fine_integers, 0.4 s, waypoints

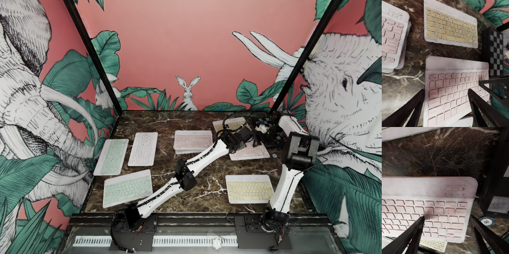R 399 -368 66, 0 21 -98, 15 -97 -21, 80. L 373 -192 105, 53 -25 -81, 18 -90 39, 78. Camera -132 60 869, 64 -1 -77, 0 -100 1
39942,-36833,6574,-29200,-2129,-236,8006,37315,-19192,10498,26768,3946,7210,7792

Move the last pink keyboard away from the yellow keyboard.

40529,-30292,7639,-28082,-1665,-23,8004,37905,-18212,12485,25786,2906,6904,7766
